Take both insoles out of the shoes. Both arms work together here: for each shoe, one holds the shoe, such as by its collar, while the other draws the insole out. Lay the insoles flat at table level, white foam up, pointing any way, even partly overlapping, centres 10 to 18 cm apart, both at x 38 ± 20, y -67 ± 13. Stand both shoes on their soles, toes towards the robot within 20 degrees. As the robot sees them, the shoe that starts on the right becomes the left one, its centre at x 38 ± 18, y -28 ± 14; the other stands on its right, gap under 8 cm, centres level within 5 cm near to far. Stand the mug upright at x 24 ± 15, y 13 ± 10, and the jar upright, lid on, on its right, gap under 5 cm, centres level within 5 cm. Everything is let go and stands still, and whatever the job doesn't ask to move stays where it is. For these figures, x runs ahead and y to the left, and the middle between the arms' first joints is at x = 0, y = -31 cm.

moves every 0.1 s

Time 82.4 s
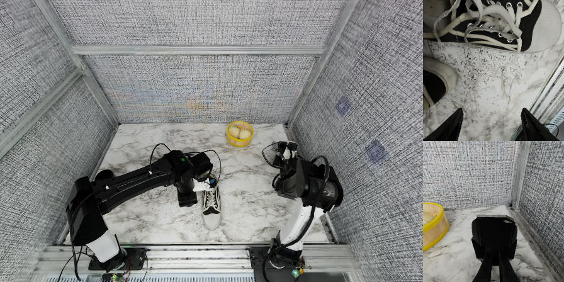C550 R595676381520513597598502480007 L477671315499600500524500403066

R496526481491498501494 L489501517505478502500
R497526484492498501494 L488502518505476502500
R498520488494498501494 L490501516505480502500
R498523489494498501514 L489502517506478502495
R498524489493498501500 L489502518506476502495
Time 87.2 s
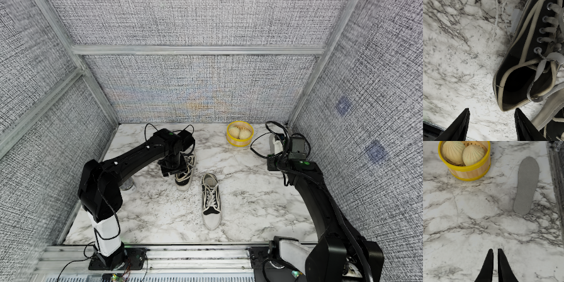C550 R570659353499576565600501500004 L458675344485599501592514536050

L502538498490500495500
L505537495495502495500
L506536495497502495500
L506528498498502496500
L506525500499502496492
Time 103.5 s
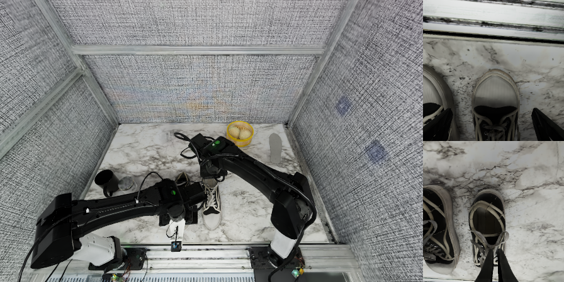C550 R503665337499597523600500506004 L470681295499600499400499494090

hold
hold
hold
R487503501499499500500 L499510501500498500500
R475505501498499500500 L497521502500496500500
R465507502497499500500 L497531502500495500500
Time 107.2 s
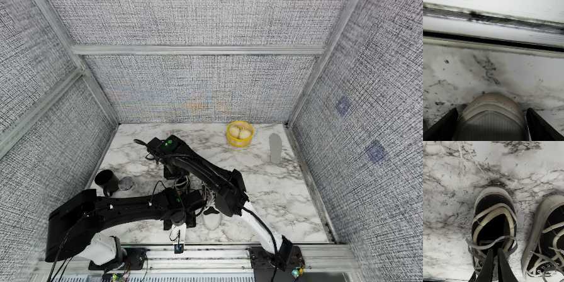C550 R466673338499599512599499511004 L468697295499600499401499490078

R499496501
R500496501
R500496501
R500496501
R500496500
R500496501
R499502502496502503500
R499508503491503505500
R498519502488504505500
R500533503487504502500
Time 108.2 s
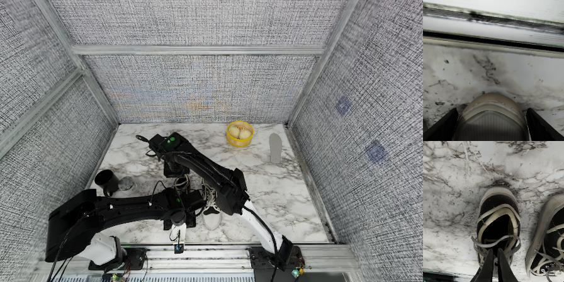C550 R465672339494599509599505510004 L468697295499600499401499490078

R500549500487503497500
R499560497487501493500
R499553495490500492500
R500543497493500494513
R501531497495500496513
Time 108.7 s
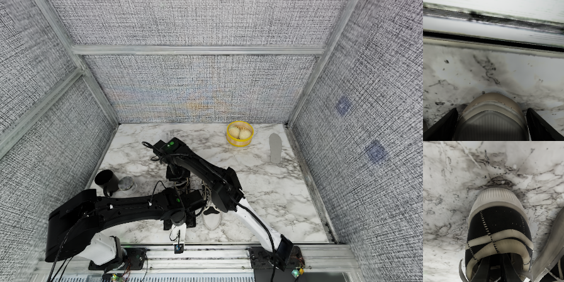C550 R465686339498600498600502507012 L468697295499600499401499490078

R501525498496500497523
R501526497496500497516
R501528497497500497521
R502531497496500497513
R501529498497500498507
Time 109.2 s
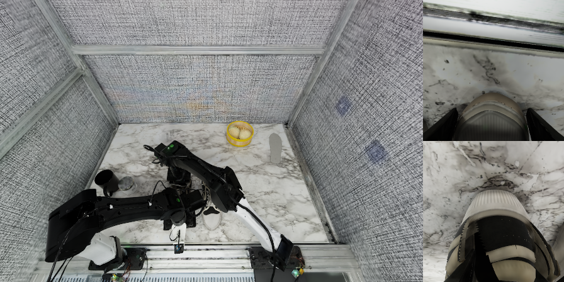C550 R465692339500600496600500507043 L468697295499600499401499490078

R499523500
R500522499
R500519499
R501517499
R501514499
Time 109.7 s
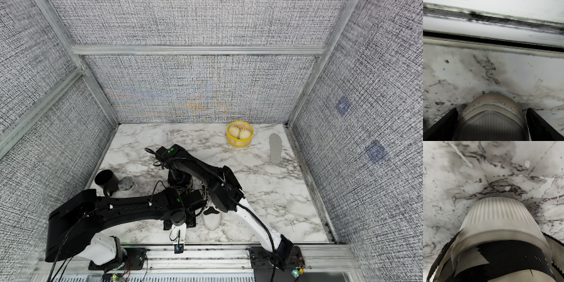C550 R465697339500600496600500507043 L468697295499600499401499490078

R501514499
R502512499
R502511499
R503511499
R503511499
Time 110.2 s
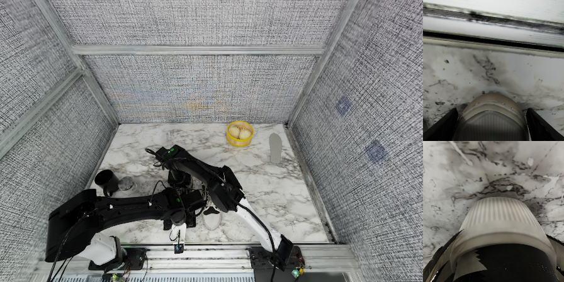C550 R465698338499600495600501507043 L468697295499600499401499490078

R503511499499500498460
R503510499499500498460
R504508501500500498477
R502507500499500499494
R502507500499500499494
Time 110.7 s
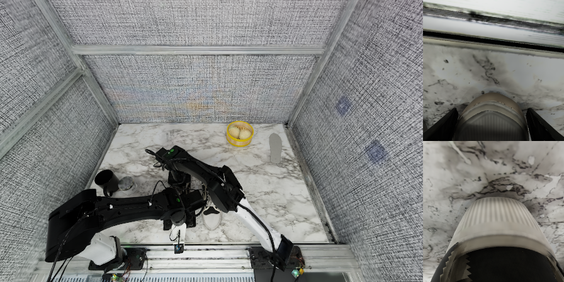C550 R465698338500600496600501507007 L468697295498600499401498489078

R503507499499500498494
R503507499
R503507499
R502507500
R502507500
R502507500
R501507500
R501507500
R501507500
R501507500
R501507500
R502507500
R502507500
R501507500
R501496500504500499494
R500485500508500500494
R500476499513500500494
R500466501518501500494
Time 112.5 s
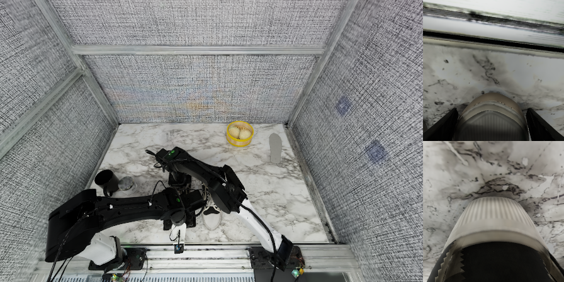C550 R466698338500600501600500506007 L468697295498600499401498489078

R499457501522500501494
R495449501524500503494
R493446507523500504494
R493446513521500504494
R494450528519501504494
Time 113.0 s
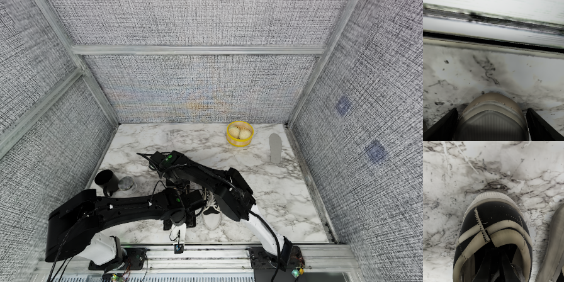C550 R466688338501598522600497508007 L468697295498600499401498489078

R495452540518501503494
R493445553521501505494
R494445562523500504494
R499453557525500500494
R500458550525499498494
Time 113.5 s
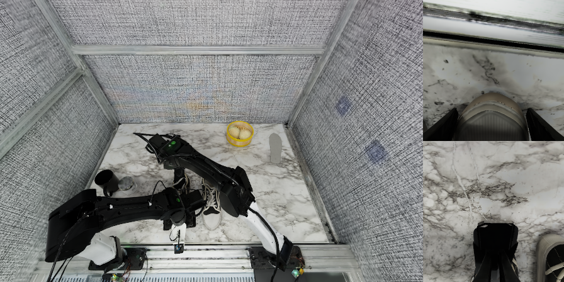C550 R464670357496589545600502505007 L468697295498600499401498489078

R499455539527499498494
R496446537529499500494
R495433533531499501494
R497419529533500502494
R499427520526500503494
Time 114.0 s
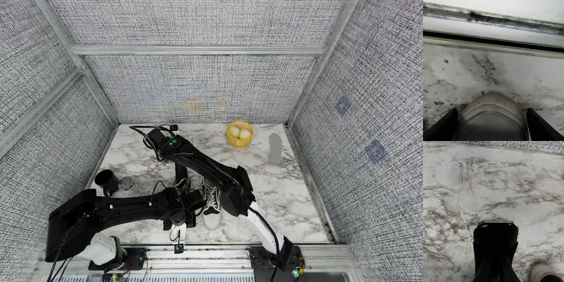C550 R463660369498574567600496507007 L468697295498600499401498489078

R500414517527500505494
R500406515529500505494
R499420511524500505494
R498435506518500505494
R499449502513500505494
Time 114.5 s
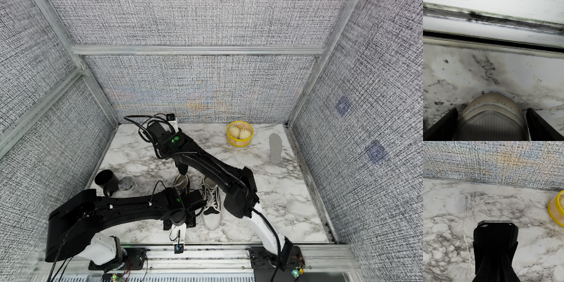C550 R463645375498559581600495507007 L468697295498600499401498489078

R499457500510500505494
R499461499508500505494
R499462498508500506494
R499465497507500506494
R500474498505500504494
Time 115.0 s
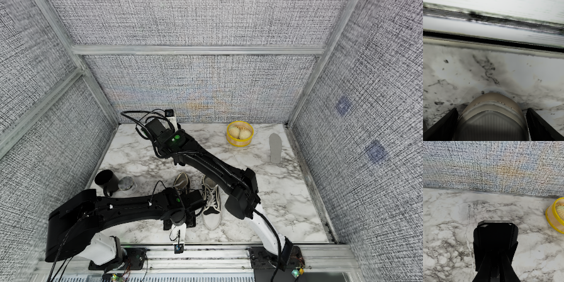C550 R463636375496553584600498507007 L468697295498600499401498489078

R500486499502500502494
hold
R500508500
R500512500498500498494
R500512500498500498494
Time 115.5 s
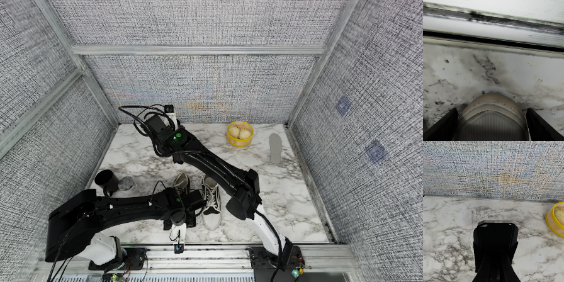C550 R463632375494551586600500506007 L468697295499600499401498489078

R500512500498500498494
R499507500
R499505501
R499505501
R499504501
R499504500
R513499504503500499494
R527495508507500499494
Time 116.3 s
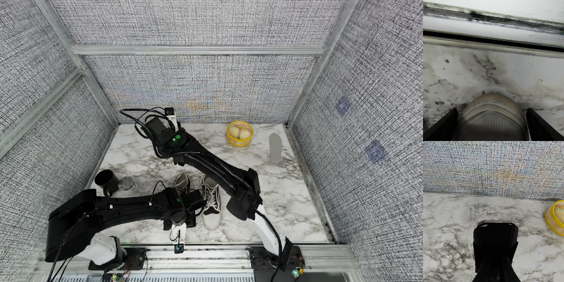C550 R464637374496553585600496507007 L468697295499600499401498489078

R539485511512500500494
R531464514515501506494
R531450516518502510494 L500500500500500500514
R532453513519502509494 L500500500500500500510
R541467510517503505494 L500500500500500500507
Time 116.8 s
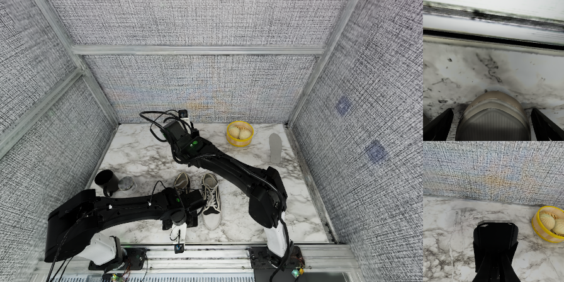C550 R478636377497544590600494506007 L469697296500600500400500490088

R533472510514503504494 L498501499
R533471510514504505494 L497494498
R535472508515504505494 L497486498
R543475505515505503494 L497478498
R536473506514504504494 L498479499
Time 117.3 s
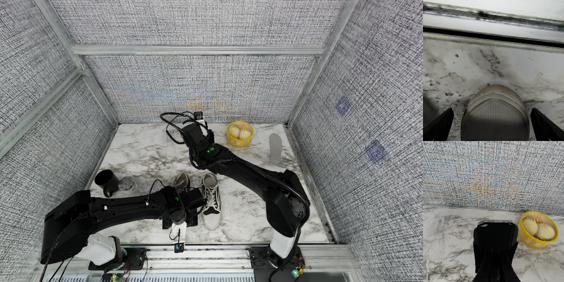C550 R493636379502535594600492500007 L470693296501600501400501490088

R536471507515504504494 L495479499499498502500
R537472506515504504494 L491479498498497504500
R544476504515505503494 L490475499498495504500
R535475504513504504494 L491479500499495503500
R534474504514503504494 L488482502498492503500
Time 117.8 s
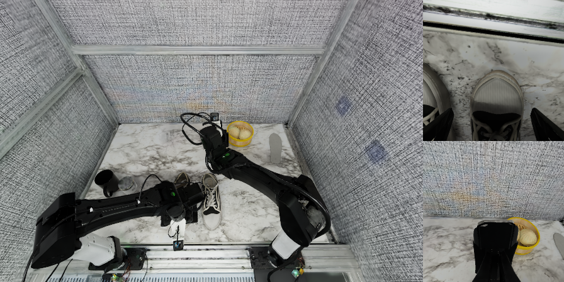C550 R509634381509525597599492493007 L470685296502600501401502489088

R535474504515503504494 L484485503498489504500
R543477504515503503494 L483484506498486504500
R533477504513502503494 L487486504499487503500
R531475503514501503494 L486486505499486502500
R531475502515501503494 L484487506499484503500
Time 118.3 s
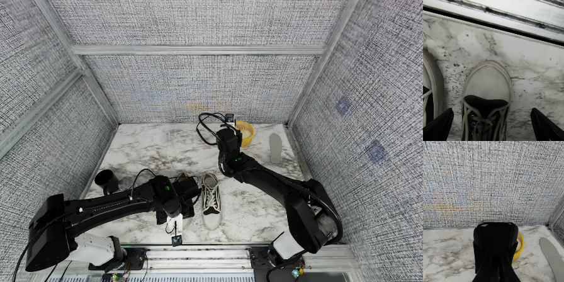C550 R524633382516515598599493485007 L466680299501600500403501477088

R538478502515501502494 L483485508499482503500
R532478503514501502494 L487488506499485502500
R531476503515500502494 L486488506499485502500
R531476503516500502494 L484487507499484503500
R537478503516500501494 L483484509499482502500
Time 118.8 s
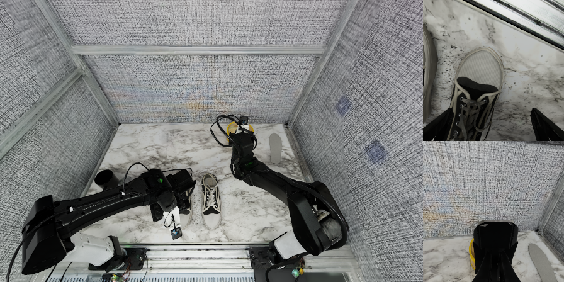C550 R540634384522505597597494479007 L462675302501600500408501461088

R529478503514500501494 L487487506499486502500
R526479506515499501494 L486487506499485502500
R525483510516498500494 L484487506498483503500
R528490513516499499494 L483485508498481502500
R532501520515500498494 L483484509499481502500
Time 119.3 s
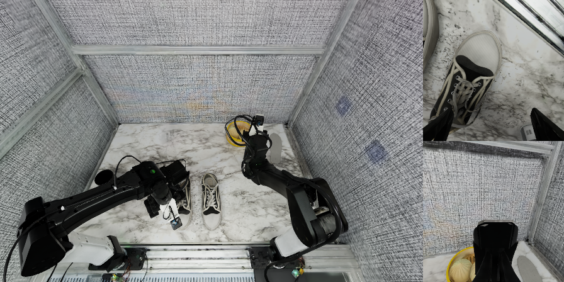C550 R555632388528492596596497472007 L458670306501600501417501445088

R527505524515499497494 L483483508499481502500
R523503525516498497494 L483484507499481502500
R520500527517497496494 L486488504498485502500
R518494530519497496494 L490493501498490503500
R517491532521497496494 L494497498498494503500
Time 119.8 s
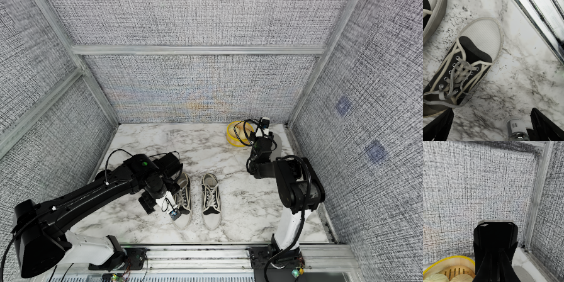C550 R566642398531484594595496468007 L454666309501600501426501433088

R510488523518497497494 L496498498499496502500
R510492521515497496494 L496499499499496502500
R512494523514497496494 L496499499499497502500
R517500529513498496494 L497499500499497502500
R513502521509498496494 L498499500
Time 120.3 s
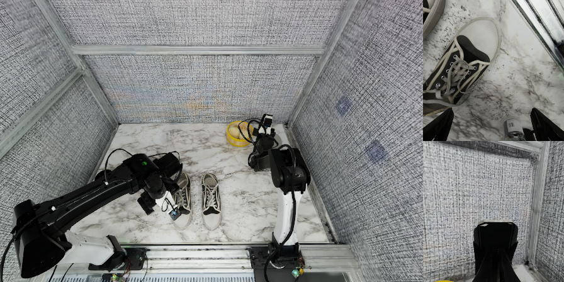C550 R574646410531470590594498467007 L453665308500600500428500431088

R504509502503498497494
R495511486499497499494 L499502501
R490513472496497500494 L499502501
R487511464494498501494 L500502501
R483497460496498502494
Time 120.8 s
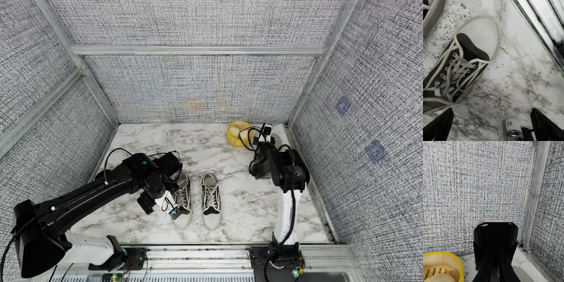C550 R574658403531479593594494467007 L453665308499600500429499430088

R483492460497498504494
R484497460497499505494
R487502462496500506494
R487507462494500506494
R488510463493500507494
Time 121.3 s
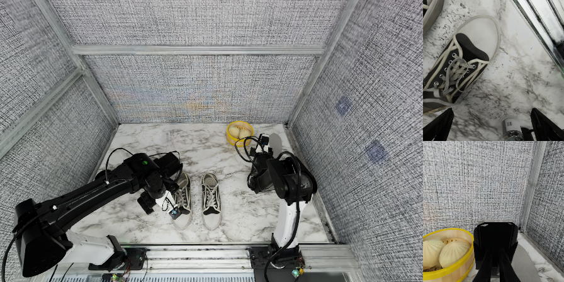C550 R568661386530490595595495469007 L453666308499600499429498430088

R489512464492501507494
R490517467490501507494
R491523469488501507494
R492526472488501507494
R493532475488501507494
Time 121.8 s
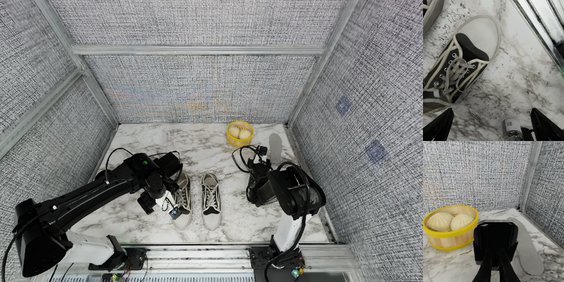C550 R563669373531506595595496469007 L453666308499600499429498430088

R493536477488501507494
R495533480490501506494
R495535482491501506494
R496539484491501505494
R497535488492501504494
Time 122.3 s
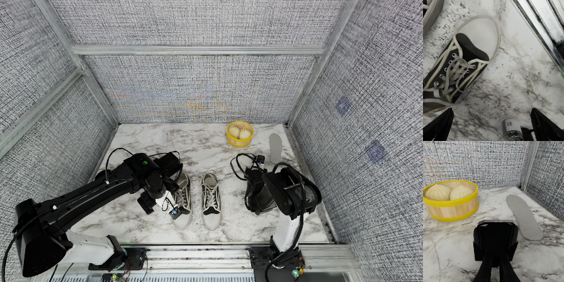C550 R561681366531519593595497469007 L453666308499600499429498430088

R497527489493500504514
R497516490495501505507
R495512486493501505521
R494508483491500504513
R493498477489500505517
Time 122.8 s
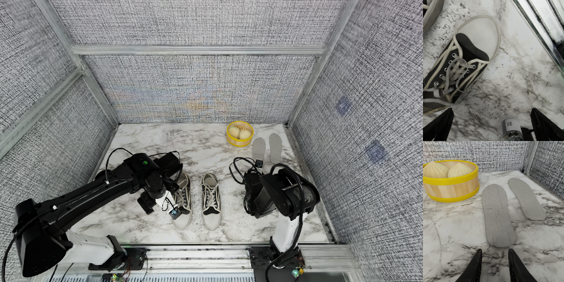C550 R559689361530530590595497469029 L453666308499600499429498430088

R493493472487500506509
R499489474482498505500
R507490476477495504496
R513489484473490502486
R516486491472486502487
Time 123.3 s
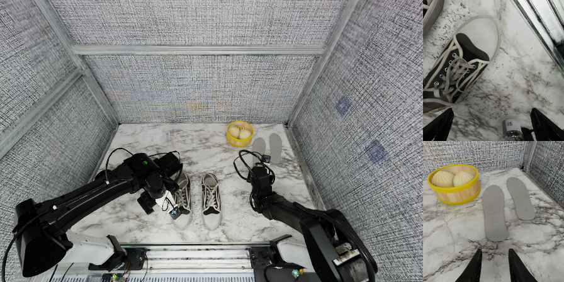C550 R561674355525543587596501472026 L453666308499600499429499430088

R509494492474485501494
R504496491474483501489
R501496490475482502489
R502488493479483503494
R499488493486486503500
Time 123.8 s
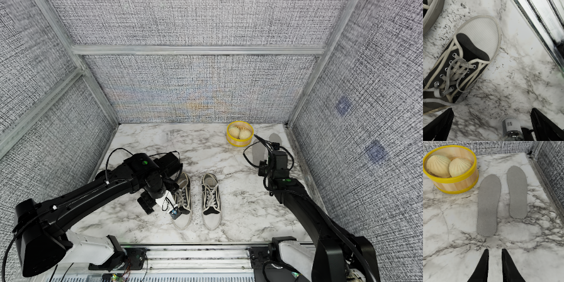C550 R568667355515563576599497483013 L453666308499600499429499430088

R495491493488487503493
R495493492489488503493
R499487496491490503500
R500486499493491503500
R498491499493491502500
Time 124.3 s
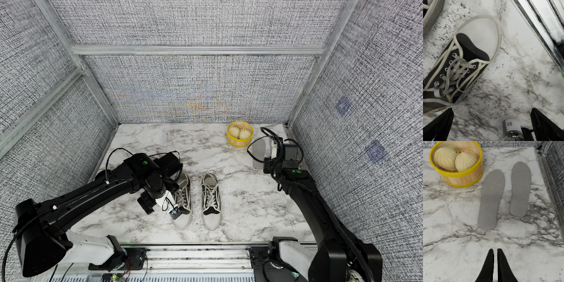C550 R569662354507570571600498492003 L453666308499600499429499430088

R497494498493492502500
R497494498494493503500
R498491499495493503500
R499491500496494503500
R497493500497495502500
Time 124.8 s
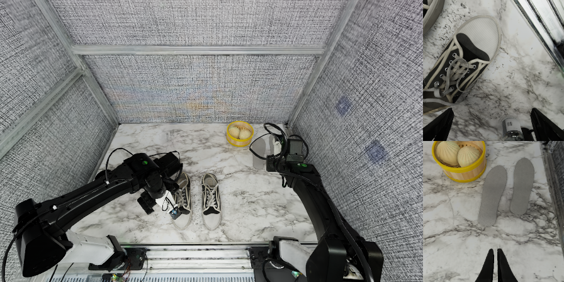C550 R570660353503575566600498497003 L453666308499600499429499430088

R496496500498496502500
R496498500499496502500
R496497501500497502500
R496496502500497502500
R497496502500497502500
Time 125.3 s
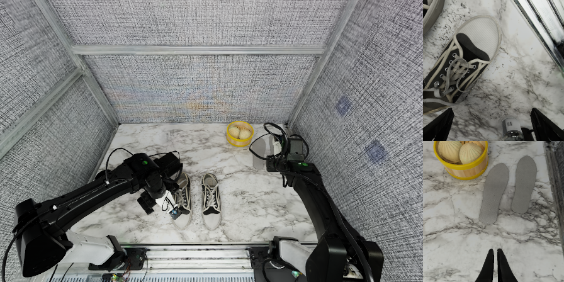C550 R570660353502576565600499499003 L453666308499600499429499430088

R497496502500498502500
R498497502
R498499501
R499500500
hold
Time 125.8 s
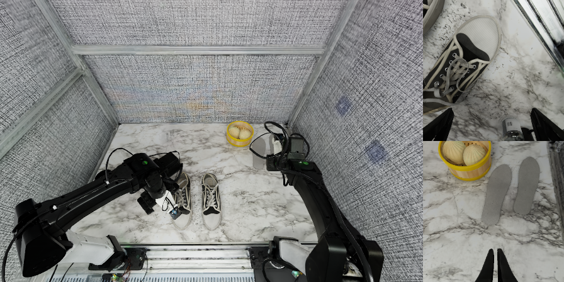C550 R569660353499576565600500501003 L453666308499600499429499430088

hold
hold
hold
hold
hold
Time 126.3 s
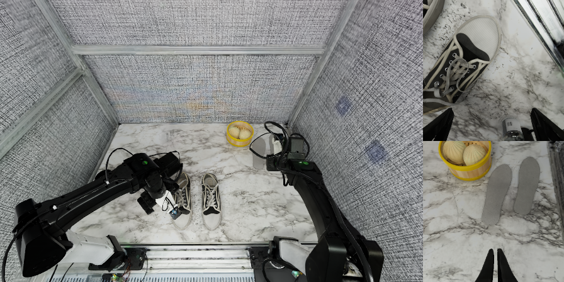C550 R569660353499576565600500501003 L453666308499600499429499430088

hold
hold
hold
hold
hold
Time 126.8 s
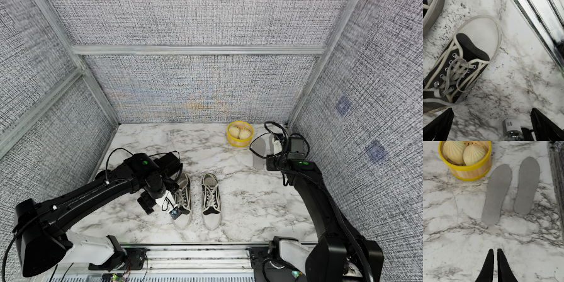C550 R569660353499576565600500501003 L453666308499600499429499430088

done
